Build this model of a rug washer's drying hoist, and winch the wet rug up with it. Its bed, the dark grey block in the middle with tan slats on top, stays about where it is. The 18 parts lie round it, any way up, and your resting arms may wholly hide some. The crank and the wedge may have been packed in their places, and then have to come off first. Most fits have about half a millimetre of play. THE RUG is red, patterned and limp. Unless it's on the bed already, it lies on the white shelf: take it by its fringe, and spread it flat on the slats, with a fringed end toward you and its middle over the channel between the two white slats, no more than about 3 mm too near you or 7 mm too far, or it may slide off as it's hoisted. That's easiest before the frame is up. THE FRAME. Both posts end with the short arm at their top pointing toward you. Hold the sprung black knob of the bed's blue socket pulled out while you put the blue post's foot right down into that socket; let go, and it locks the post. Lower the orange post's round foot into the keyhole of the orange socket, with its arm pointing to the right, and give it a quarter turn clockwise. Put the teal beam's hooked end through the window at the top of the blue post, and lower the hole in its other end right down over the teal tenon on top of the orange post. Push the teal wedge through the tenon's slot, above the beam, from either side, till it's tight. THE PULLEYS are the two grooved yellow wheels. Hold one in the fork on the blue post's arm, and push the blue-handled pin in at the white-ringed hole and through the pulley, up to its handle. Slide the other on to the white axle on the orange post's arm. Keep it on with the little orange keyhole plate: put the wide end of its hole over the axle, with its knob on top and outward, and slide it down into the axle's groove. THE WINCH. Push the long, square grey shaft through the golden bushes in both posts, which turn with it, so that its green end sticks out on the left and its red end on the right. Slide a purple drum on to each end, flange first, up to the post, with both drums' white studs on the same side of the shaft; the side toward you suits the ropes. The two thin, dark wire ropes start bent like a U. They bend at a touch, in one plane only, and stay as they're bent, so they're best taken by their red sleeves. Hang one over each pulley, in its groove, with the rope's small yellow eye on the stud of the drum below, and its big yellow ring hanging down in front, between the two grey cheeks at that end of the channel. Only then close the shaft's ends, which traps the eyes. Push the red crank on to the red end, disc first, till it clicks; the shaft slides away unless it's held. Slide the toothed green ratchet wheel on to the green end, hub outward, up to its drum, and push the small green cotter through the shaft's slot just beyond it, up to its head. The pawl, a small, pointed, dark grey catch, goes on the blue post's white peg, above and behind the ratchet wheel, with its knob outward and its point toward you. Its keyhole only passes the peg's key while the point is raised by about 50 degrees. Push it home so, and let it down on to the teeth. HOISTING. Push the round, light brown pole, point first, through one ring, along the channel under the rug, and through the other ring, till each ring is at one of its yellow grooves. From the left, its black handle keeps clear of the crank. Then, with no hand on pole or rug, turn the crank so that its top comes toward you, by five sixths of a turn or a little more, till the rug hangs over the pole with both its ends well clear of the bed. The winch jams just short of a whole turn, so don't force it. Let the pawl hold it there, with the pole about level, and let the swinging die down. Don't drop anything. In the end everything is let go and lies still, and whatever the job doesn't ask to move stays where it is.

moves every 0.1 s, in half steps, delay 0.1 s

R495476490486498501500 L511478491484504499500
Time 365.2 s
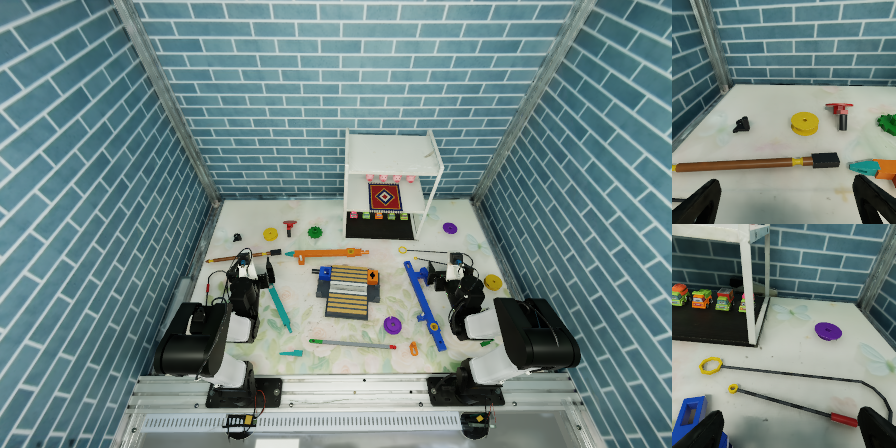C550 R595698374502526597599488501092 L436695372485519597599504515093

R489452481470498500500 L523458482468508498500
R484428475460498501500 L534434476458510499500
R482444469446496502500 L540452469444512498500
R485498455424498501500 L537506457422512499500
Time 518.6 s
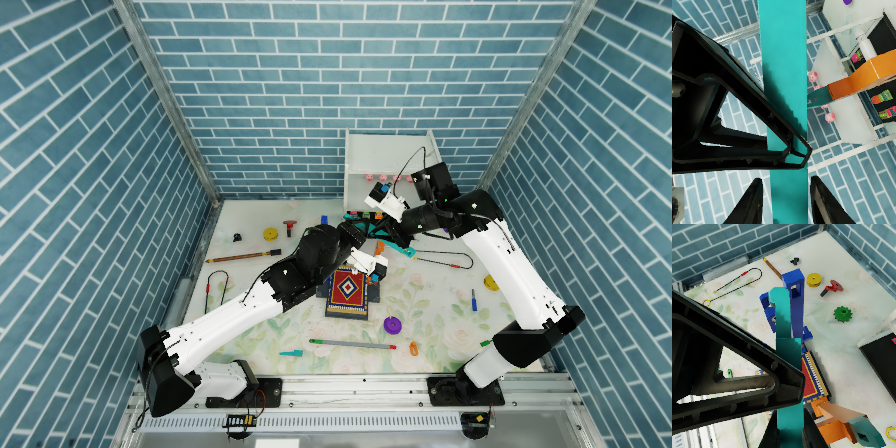C550 R526634356431569523540509591013 L519630362558518580466594504035

R498496504
R498496504
R498496502 L489498485
L478494469
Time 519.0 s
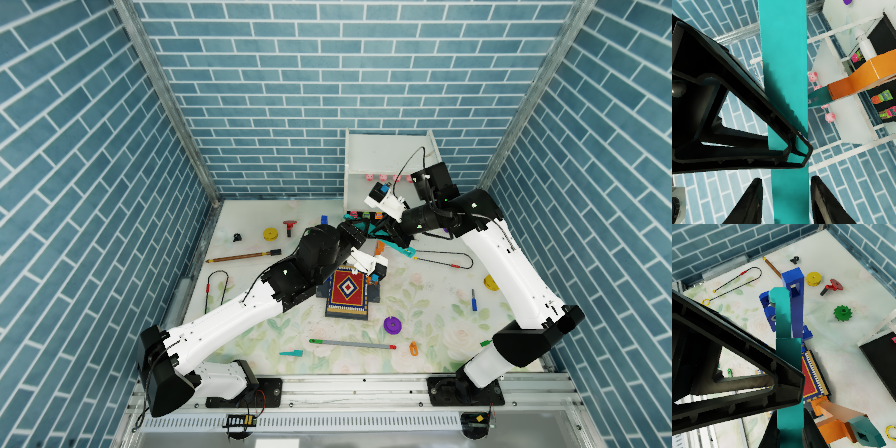C550 R526635356431569523540509591013 L519630362558518580466594504035

R498496500 L465494454
L457498451
L447502455
L442510466494500504500
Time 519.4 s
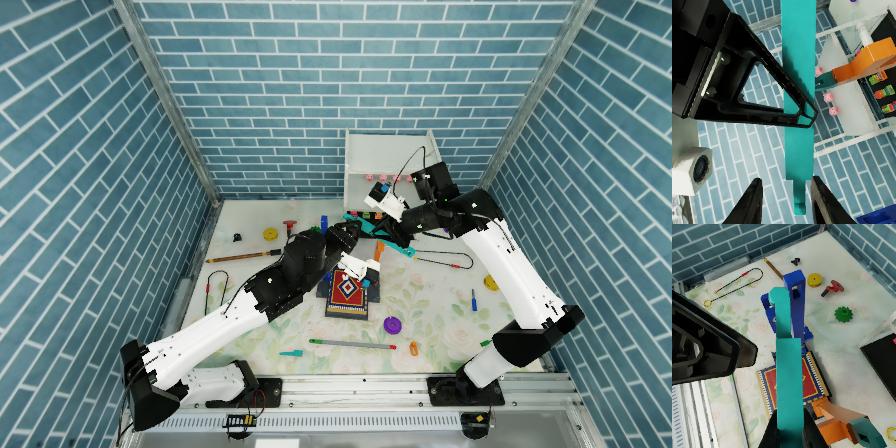C550 R526634356431568523539509592013 L512625356558514580469595506035

L444522476493500509500
L453528483491500509500
L467532486491502511500
L477534488491504511500
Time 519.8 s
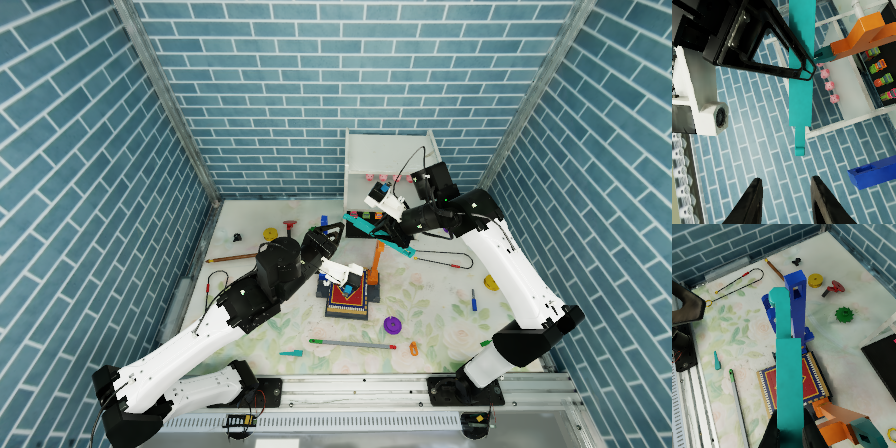C550 R526634355431568522539509592013 L502622351557512581470595507035

L483532491491504511500
L485532491493504509500
L489530493493504509500
L489528493493504509500
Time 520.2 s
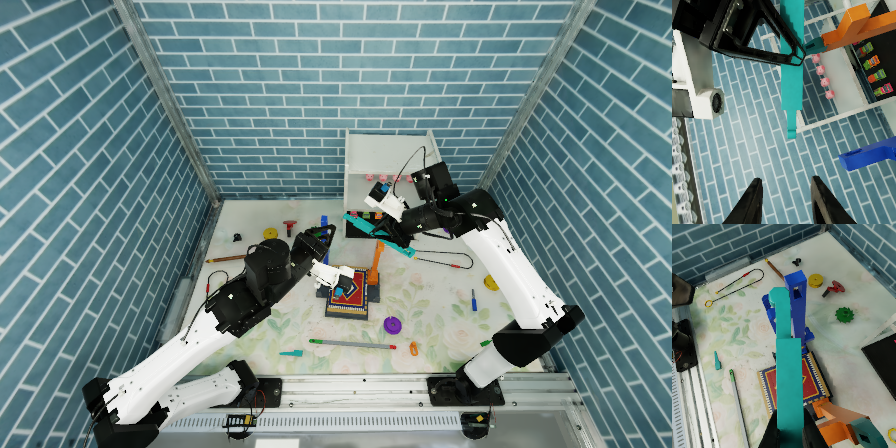C550 R526634355430568522539510592013 L498623350557514581469595505035

L490524495495504508500
L490524495495504508500
L496524494495506508500
L502526496495506508500
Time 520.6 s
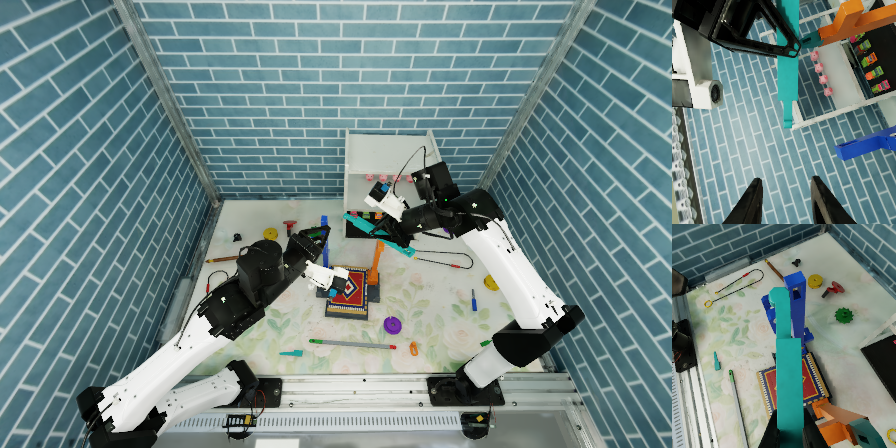C550 R526634356430568523539509592014 L495622349556514581469595505035

L508530497493504509500
L508530499495504508500
L508528499495504508500
L508528499494504506500
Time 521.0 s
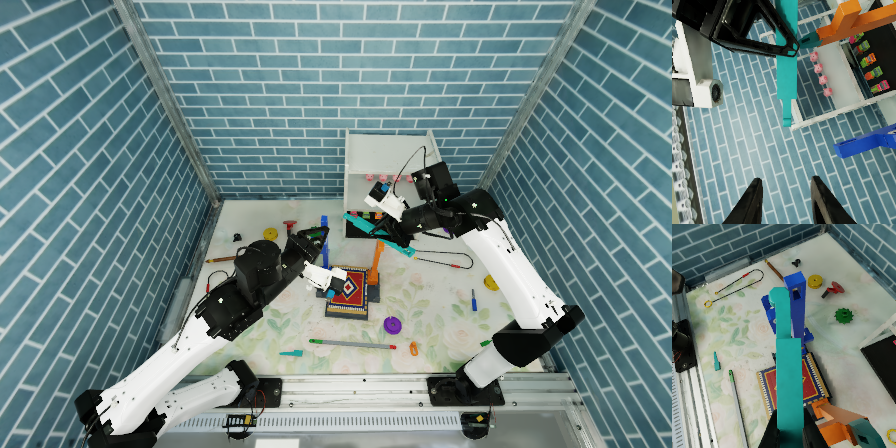C550 R526634356430568523539509592014 L495623349557514581469595505035

L506520500494502506500
L506516500
L504508502
L502504502
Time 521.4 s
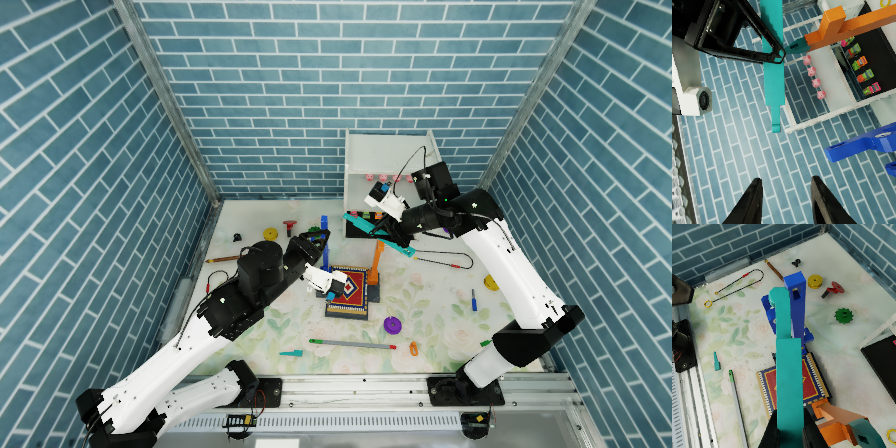C550 R526634356430568523539509592014 L495625349557518580466594503035

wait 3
L500496500
L500496500
L498496500
L498496500
L498496500
L500496500
L500496500
hold
hold
L500496500
hold
hold
L493502509491504489500
L485508517480506477500
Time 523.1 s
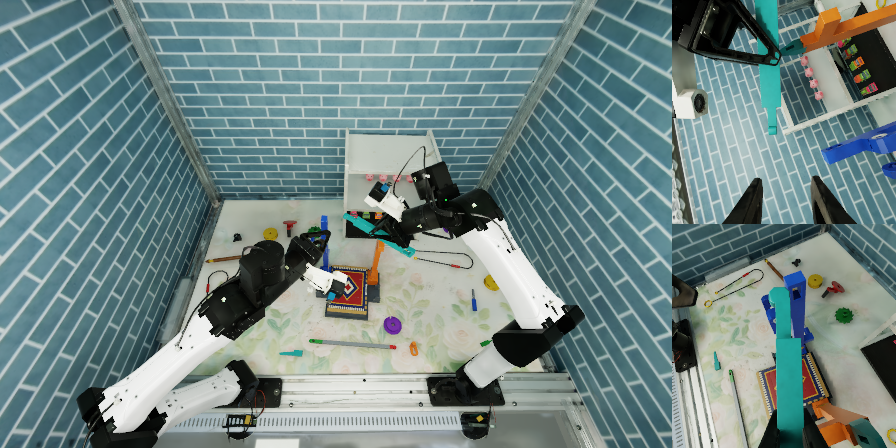C550 R526634356430568523539509592014 L495626349557519580466594503035

L480514523472508468500
L483518521467512462500
L491524517463516460500
L495528516461518459500
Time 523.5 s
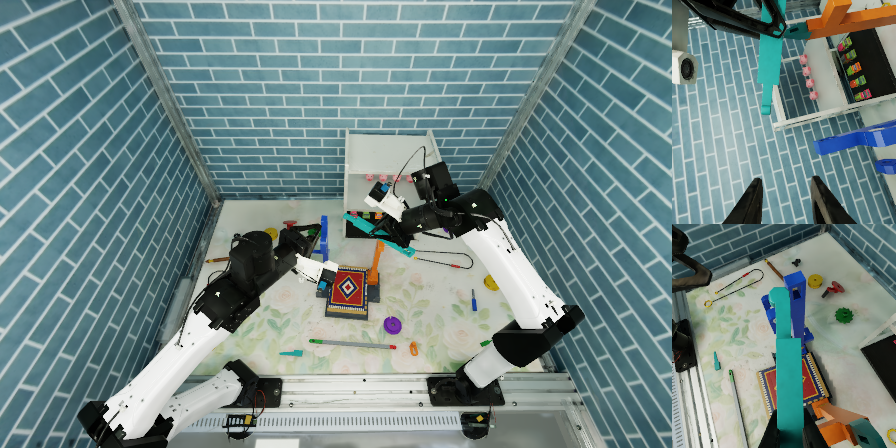C550 R526634356430568523539509592014 L490627354559520578478597492035

L497530516461518457500
L497532514461520457500
L497528514463520456500
L495526514463518456500
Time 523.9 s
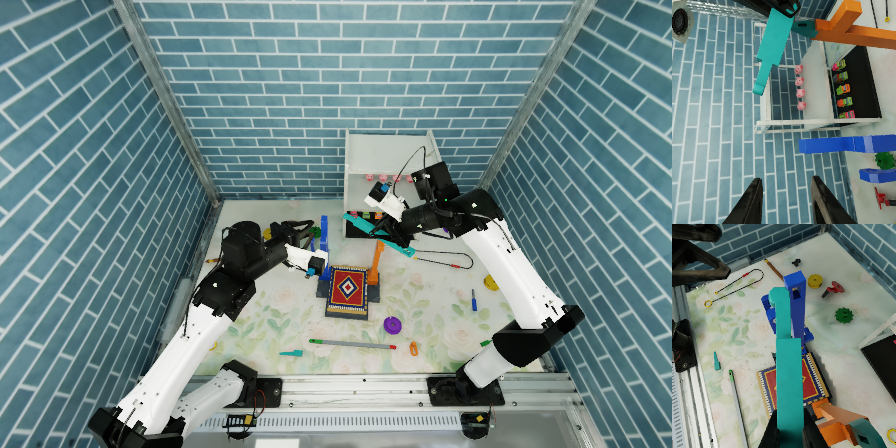C550 R526634356430568523539509592014 L487632358565521573496597476035

L495524514463518456500
L493524513463518456500
L491522515463518456500
L491522515463518456500
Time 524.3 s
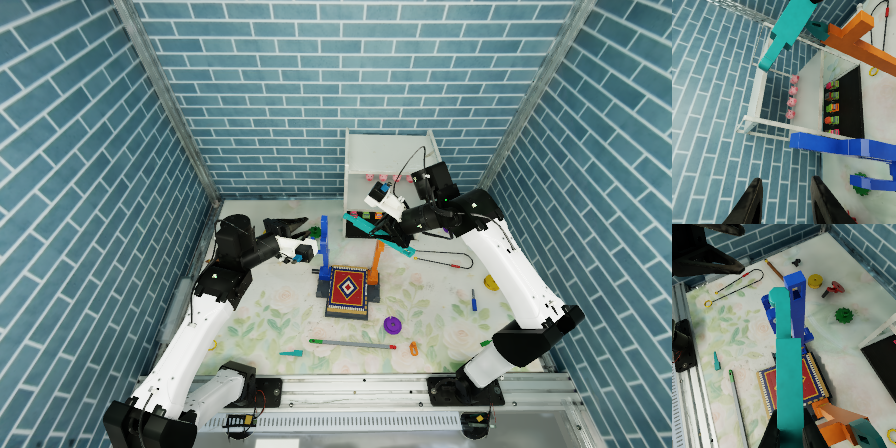C550 R526634356430568523539509592014 L484635362572519567513590460035

L489522515463518456500
L489522513463518458500
L489520511465516460500
L491518509468516464500
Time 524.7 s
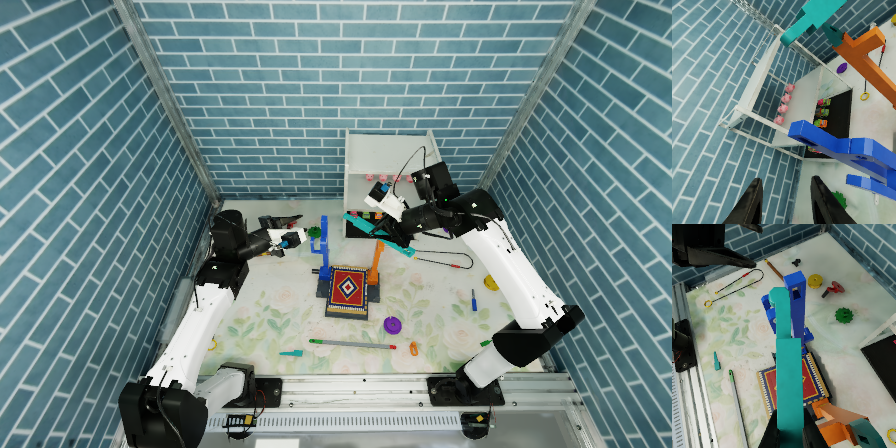C550 R526634356430568523539509592014 L482638366578515560528578444035

L492516505472514468500
L496514500480512477500
L496514498483510481500
L494514500483508483500
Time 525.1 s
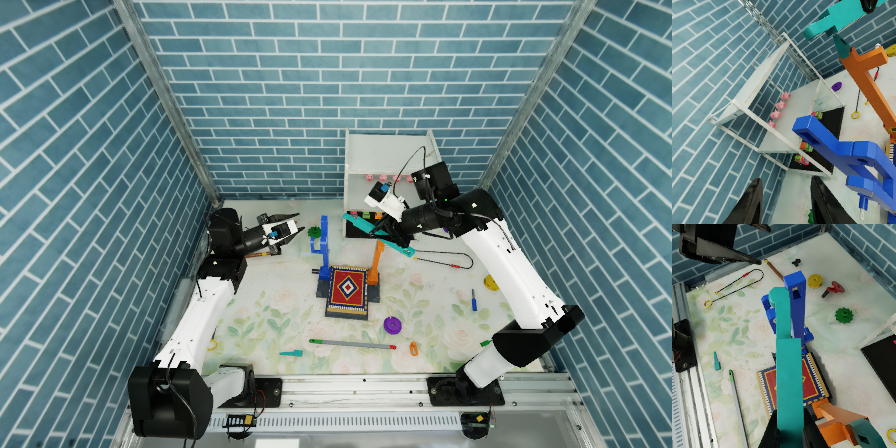C550 R526634356430568523539509592014 L481639367582511556535567435035

L490520505481508481500
L488524507479506481500
L490524505481506483500
L494518500485506487500
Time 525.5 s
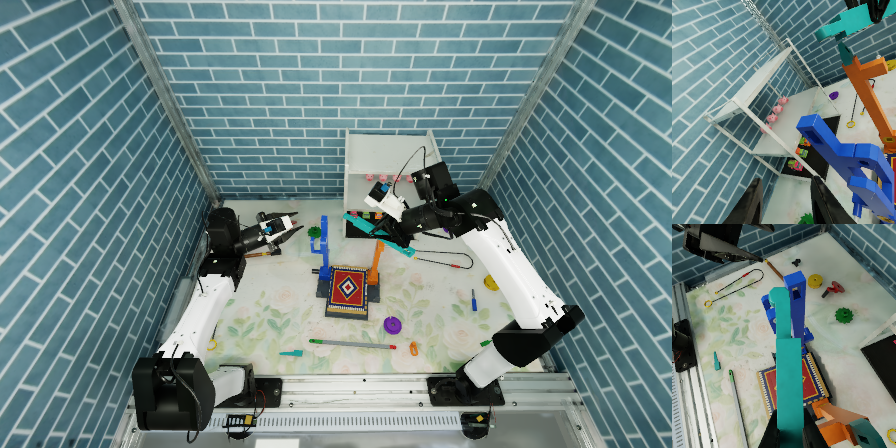C550 R526634356430568523539509592014 L480640369584508553539560430035

L498514496489504493500
L498514496492504495500
L498516496492502497500
L498518496494502496500
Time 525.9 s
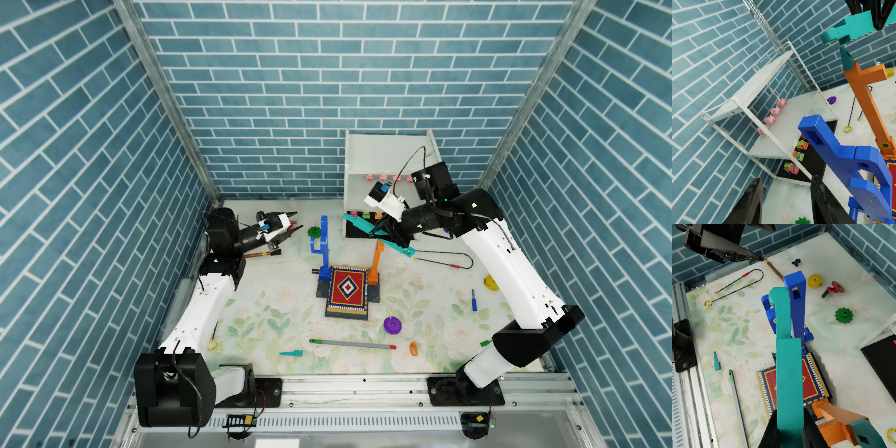C550 R526634356430568523539509592014 L480640369585507552540557428035

L496516498494502498500
L498512500
hold
hold
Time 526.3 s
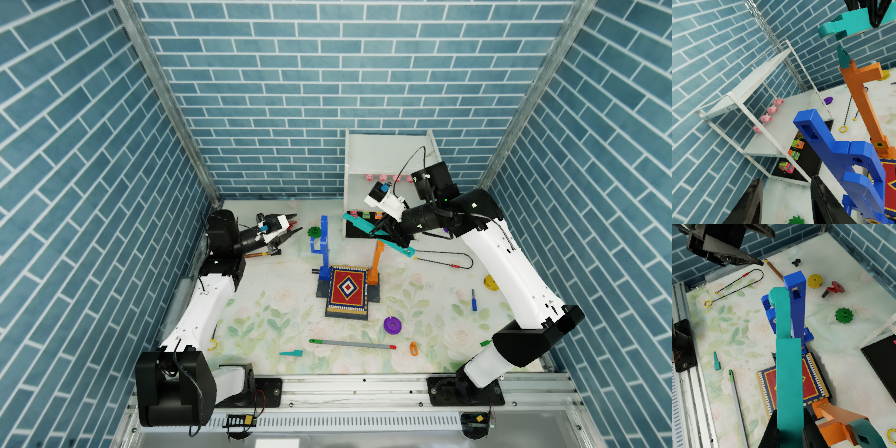C550 R526634356430568523539509592014 L479642368586507551540555426035

hold
hold
R498498504514498495490
R497498508527496488490
R497494514541496483490
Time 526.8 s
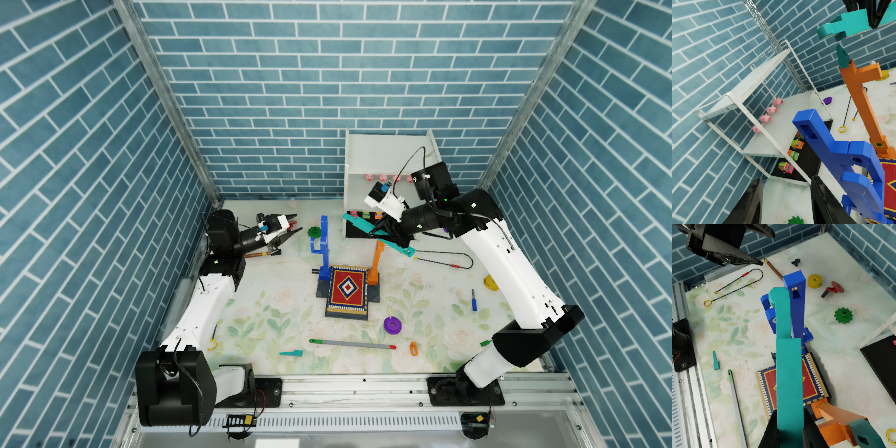C550 R526635356431569523539508592014 L479642368586507551539554426035

R497486514551494481490
R499476516557494482490
R503468516561496482490
R503464518563496482490
